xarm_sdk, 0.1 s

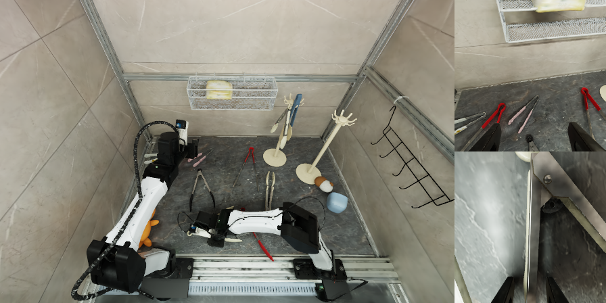R 116 125 14, 6 21 -98, 99 -14 3, 33. L 412 230 327, 92 -16 -36, -17 -98 0, 66. Camera -114 72 885, 64 0 -77, 1 -100 1
right.set_servo_cartesian([116.1, 124.6, 14.5, 178.5, -12.3, 82.2])
right.set_gripper_position(294)
left.set_servo_cartesian([412.5, 230.2, 327.1, 179.4, -69.2, -9.5])
left.set_gripper_position(593)

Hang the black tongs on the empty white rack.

right.set_servo_cartesian([115.8, 125.2, 15.6, 178.6, -12.2, 82.6])
right.set_gripper_position(299)
left.set_servo_cartesian([412.4, 230.2, 327.4, 179.4, -69.3, -9.5])
left.set_gripper_position(604)
